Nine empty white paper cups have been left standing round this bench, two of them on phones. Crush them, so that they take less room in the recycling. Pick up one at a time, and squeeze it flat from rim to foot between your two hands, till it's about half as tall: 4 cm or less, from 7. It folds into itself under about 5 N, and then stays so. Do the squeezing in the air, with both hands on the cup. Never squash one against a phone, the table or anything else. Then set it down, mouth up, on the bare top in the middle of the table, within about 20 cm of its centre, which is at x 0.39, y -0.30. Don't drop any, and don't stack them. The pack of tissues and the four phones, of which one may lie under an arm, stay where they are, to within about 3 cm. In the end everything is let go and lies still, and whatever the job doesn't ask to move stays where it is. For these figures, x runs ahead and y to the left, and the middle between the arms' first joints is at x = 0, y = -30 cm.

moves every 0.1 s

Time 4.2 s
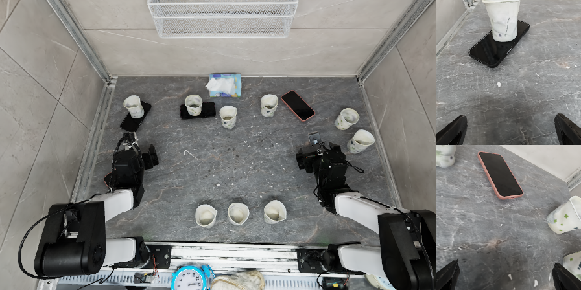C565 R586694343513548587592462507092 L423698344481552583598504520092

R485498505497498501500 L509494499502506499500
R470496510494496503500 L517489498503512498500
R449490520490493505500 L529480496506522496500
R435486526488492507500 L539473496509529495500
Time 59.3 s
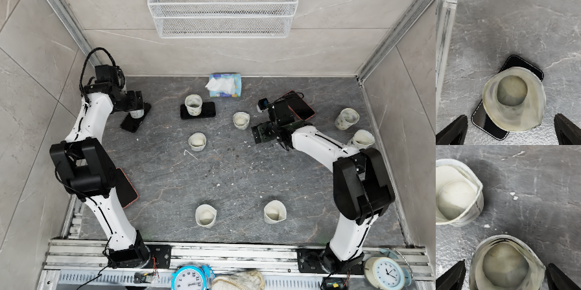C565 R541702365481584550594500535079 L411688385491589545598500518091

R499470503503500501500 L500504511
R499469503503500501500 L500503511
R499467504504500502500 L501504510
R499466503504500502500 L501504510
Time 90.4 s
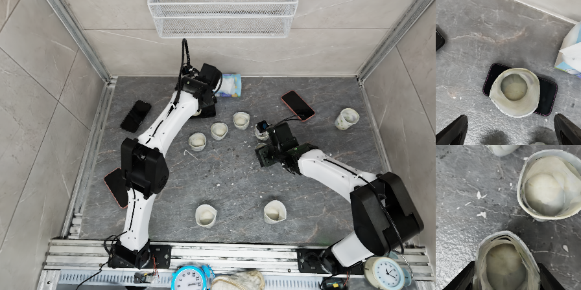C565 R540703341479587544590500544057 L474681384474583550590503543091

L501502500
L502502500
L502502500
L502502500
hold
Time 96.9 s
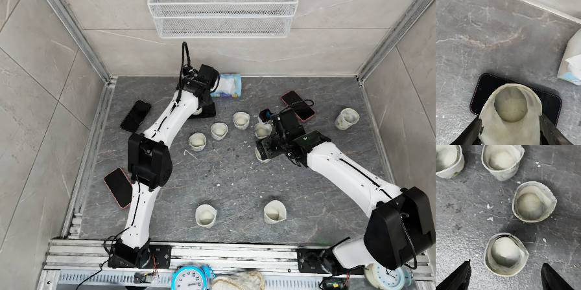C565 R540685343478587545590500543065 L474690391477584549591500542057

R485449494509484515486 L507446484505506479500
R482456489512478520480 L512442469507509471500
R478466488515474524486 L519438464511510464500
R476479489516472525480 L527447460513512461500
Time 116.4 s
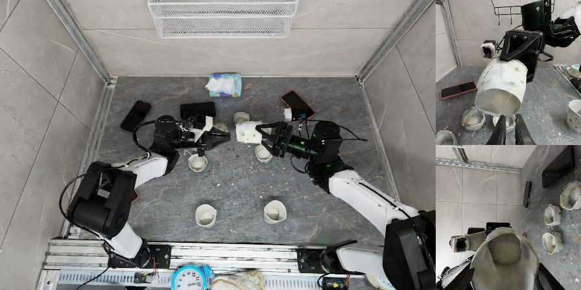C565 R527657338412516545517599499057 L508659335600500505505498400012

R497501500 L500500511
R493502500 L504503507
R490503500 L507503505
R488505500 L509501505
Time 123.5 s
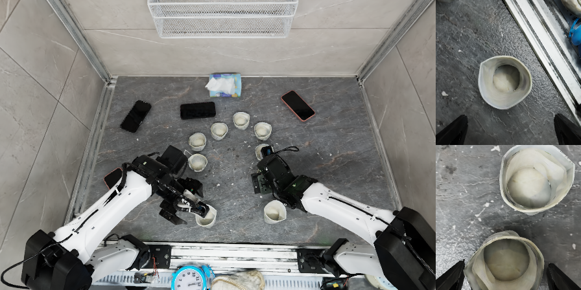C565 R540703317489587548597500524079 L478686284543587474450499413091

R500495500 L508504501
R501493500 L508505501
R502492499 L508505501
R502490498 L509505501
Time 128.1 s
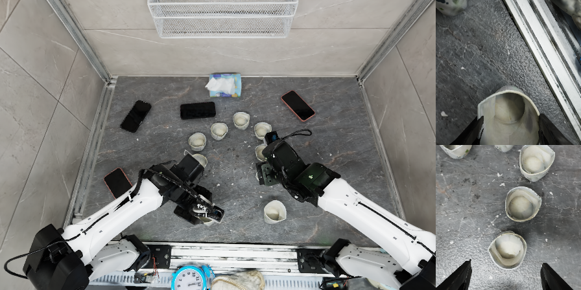C565 R539678319485585551597501526065 L488687282546586476457497410057

R489475505508485511486 L502456514478478488500
R485483507509481513491 L504462516474476486500
R482491509510478515486 L505474519470475485500
R479497508511476516490 L507481522469474484500
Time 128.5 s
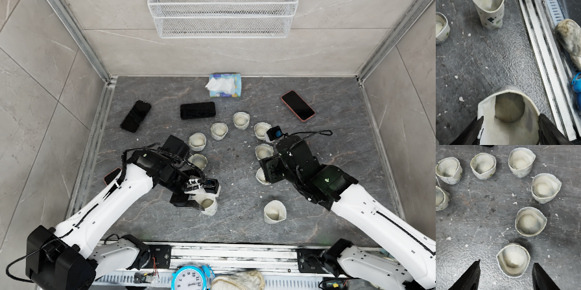C565 R537671321469577555591509540048 L488677290561575474480482404057

R477498508512475517486 L509482524470474483500
R474493509513474518491 L510480527471473482500
R473489510515474519486 L511479530473473480500
R473486509516474520490 L511479533474472480500
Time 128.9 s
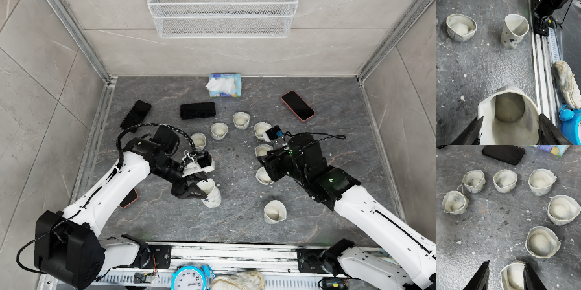C565 R533671325449566555580515557030 L490673298576561476505458409057

R473487508516473520486 L511480534474472480500
R474488507516473520490 L510481534474472480500
R474490507516473520488 L508484533473472480500
R475492504515473519492 L507484534473472480500
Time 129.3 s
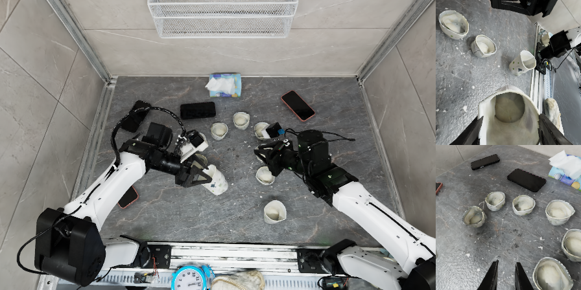C565 R528669329428549550564518574013 L492670308588546488524435427057

R476490503516472520500 L506480536475472479500
R477487502517472520500 L505475538478472479500
R479487500517472520500 L504472540479472479500
R480487498517473520500 L504470542480473480500
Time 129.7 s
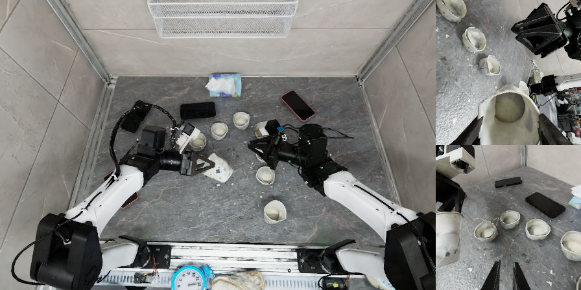C565 R523667332414533539547518587011 L494669316594534504532418453057

R482487497517474519500 L503469544481472480500
R483485498517475518500 L501470546481471482500
R486483498516477517500 L500475544482472484500
R488481499514479516500 L499479543483473485500
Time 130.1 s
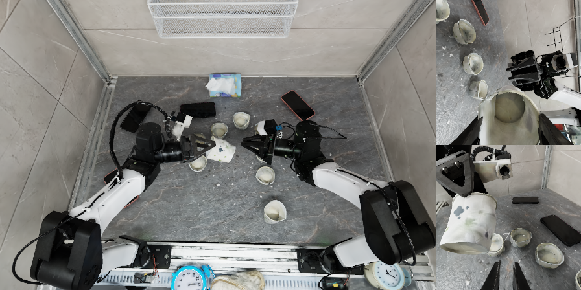C565 R516666335403513522524510597011 L495661330594523526527405486057

R492482497512482514500 L500485536486478488500
R494486496510484511500 L499488531489481490500
R498491495507489507500 L499489522495487493500
R501495495504492505500 L498488516501491495500
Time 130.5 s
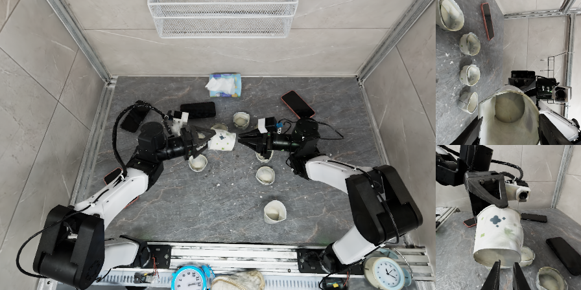C565 R514662335401502511511502599011 L495661336590522537522403506057

R503499495501495503500 L499488511505495496500
R503503496500496501500 L499488509506497497500
R503506497498497500500 L500489507507498498500
R503507498498497500500 L500490506507498498500
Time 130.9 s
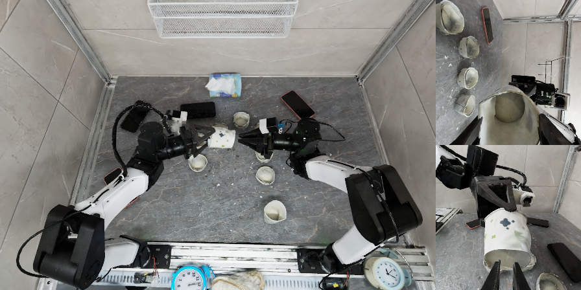C565 R514661335400500509509500600011 L495660338589521540520402507057

R503507499 L500491505507499498500
R502506499 L500492504505499499500
R500503499 L500495502504500499500
R500500499 L500497501
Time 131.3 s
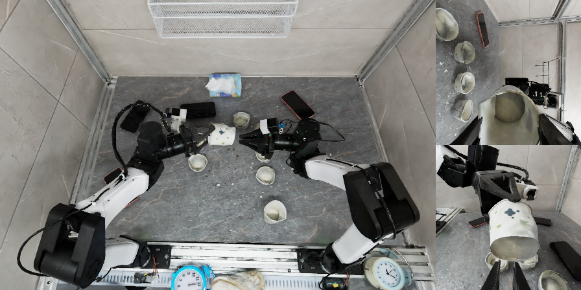C565 R514662335400500507507501600011 L495658339589518542519402503057

hold
hold
hold
L500502499
L500502499
L500502499
L500502499
L500502499
L500502499
L500502499
L500502499
L500502499
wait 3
R498503502 L501502499
R497504506 L502502499
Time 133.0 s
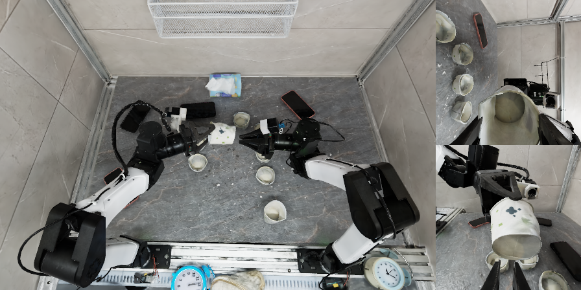C565 R514662334400500507507502600011 L495657339589517542518402501057

R496506509 L504502499
R496505510 L504502499
R494501508 L507501499
R492498505 L508501499
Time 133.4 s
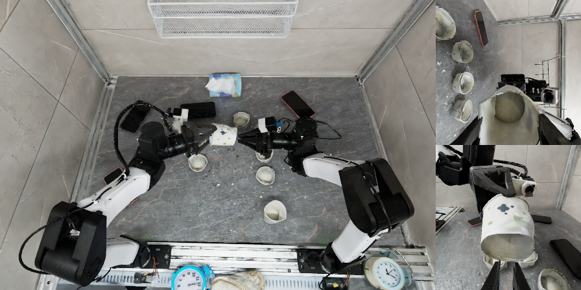C565 R514664337400501507507503600011 L496658338590518540519402502057

R490495505 L510502500
R488495505 L509502501
R486496505 L509502502
R484496503 L510503501
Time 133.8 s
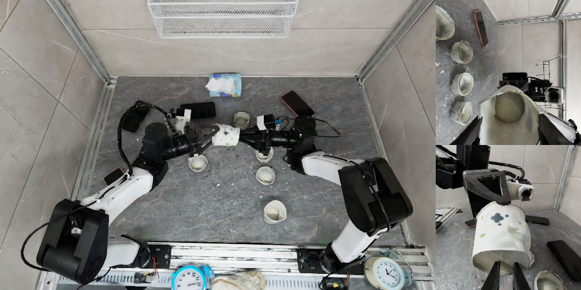C565 R513663338400500508508502600011 L498659339589518541519402501057

R482495500 L514503498
R479494498 L517503496
R477493496502498501500 L519503494
R476493496502497501500 L519503494
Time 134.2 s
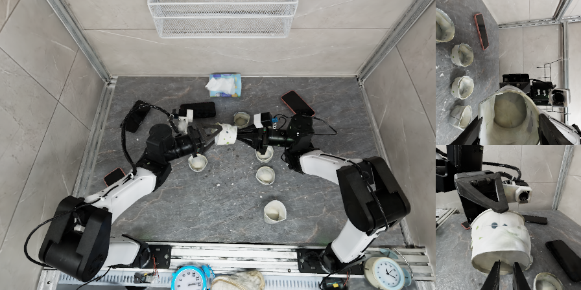C565 R510663340401501510510504599011 L501660339588518544520402501057

R480494495502498501500 L515502494
R481493496502497501500 L515500494
R481493496502497501500 L516500494
R481492495502497501500 L516499494
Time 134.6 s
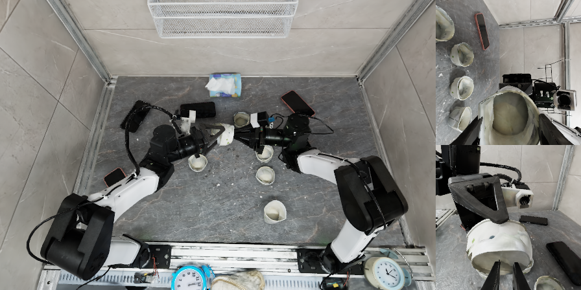C565 R508663340401501510510504599011 L502661339588518544520402502057

R480492495502497501500 L517500493499503499500
R479492495503498501500 L518499493499503499500
R479491495503497501500 L518498493500504499500
R480491493504496502500 L518498491500505499500
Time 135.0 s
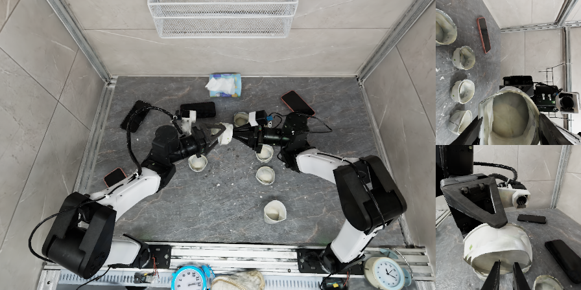C565 R508664342401502512512506599011 L503662341586519548520402503057

R480490491504496502500 L518498489499506499500
R480489490505495502500 L519497487499507498500
R481489489505495502500 L519496487499508498500
R481489488505495502500 L519496486500508498500
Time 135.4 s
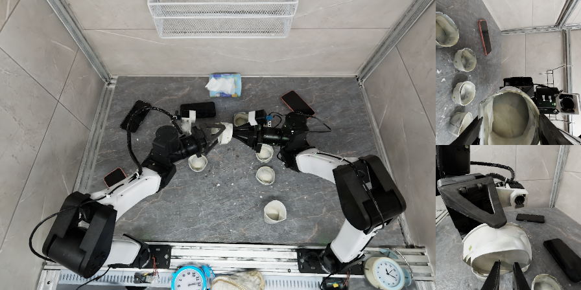C565 R508664342401503513514506599011 L502662341585519549521402503057

R481489488505494502500 L519496486500509498500
R481489488505494502500 L519496486500509498500
R481489488505494502500 L519496486500509498500
R493493490505494502500 L512497489500509498500
R506497492505494502500 L506497493500509498500
R518501494505494502500 L500497496500509498500
R528505497505495502500 L493498501500508499500
R526508488501502499500 L498502506500505508500
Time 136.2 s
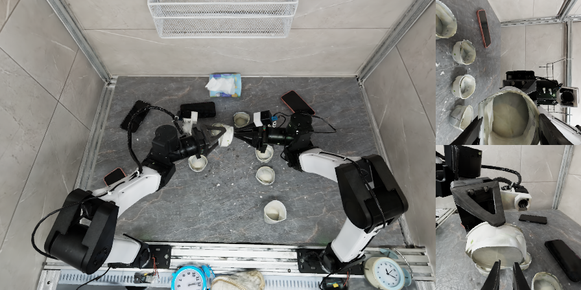C565 R513665342401501510510505599011 L502664340588520543520402504057

R522511478497508495500 L504505512502501517500
R517511463492515490500 L514509514503500526500
R516501458492521487500 L516518515502498533500
R518502459491526484500 L514528515500497538500
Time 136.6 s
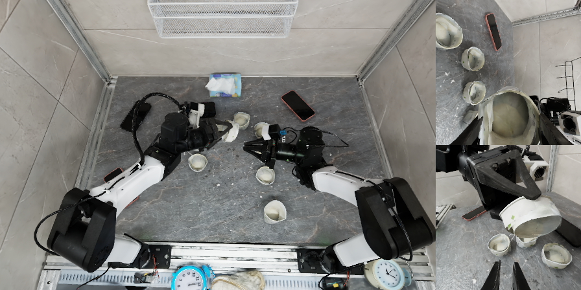C565 R519667329403512523525514596011 L508663344584535542540408498057

R520512461487529482500 L510535515499495542500
R522523464483532480516 L506536514499494543500
R525530466480534479516 L504535513499494544500
R528532467478535479525 L501533513500494544500
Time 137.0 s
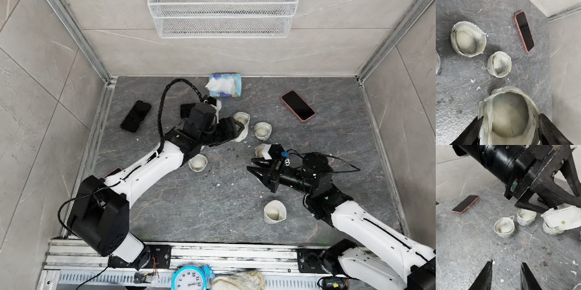C565 R522668314415530544550519585030 L516672348565563543571429497057

R532533468477537478517 L499531513500493544500
R535535467477538477525 L498531513501493544500
R539536466477539477517 L497530512501493544500
R541531468478540477525 L493538511501494543500
